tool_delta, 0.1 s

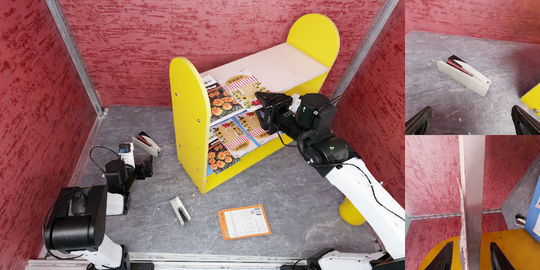R 173 463 513, -51 16 84, 8 99 -14, 41. L -236 778 524, 14 32 94, 98 -15 -9, 88. Camera 871, 1 77 64, 100 -2 0

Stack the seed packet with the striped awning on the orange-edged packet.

R503493488500500499501 L500500500
